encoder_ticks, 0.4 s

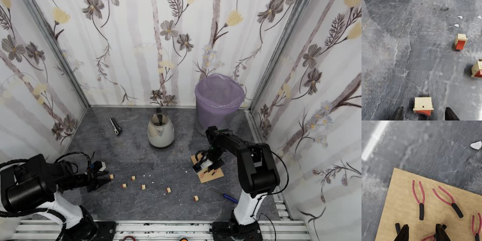R joints 12 103 65 -57 -10 -113, 274 -210 43, -14 16 -98, 82 58 -2, 27. L joints 35 96 32 -33 55 98, 230 298 30, 39 -71 -58, -88 -48 1, 39. Camera -114 -52 864, 65 -2 -76, 0 -100 2
2184,3226,2788,1399,1929,758,27,2449,3136,2412,1673,2668,3160,39

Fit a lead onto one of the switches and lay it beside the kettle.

2190,3247,2751,1467,1927,767,26,2415,3154,2383,1781,2674,3087,39
